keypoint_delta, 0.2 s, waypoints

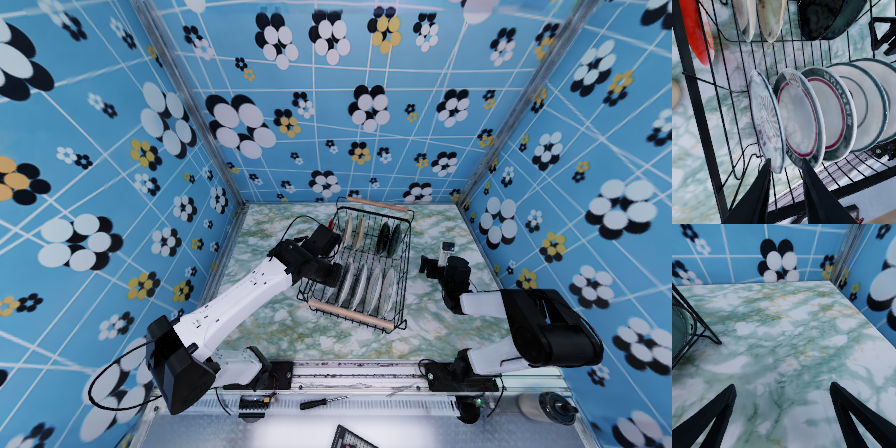R 392 733 420, 13 47 87, 99 -2 -14, 93. L -13 606 289, 34 91 25, 89 -21 -41, 31. Camera 798, 0 77 64, 100 0 0

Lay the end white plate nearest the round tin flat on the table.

R500500500 L500501498493503496500501492
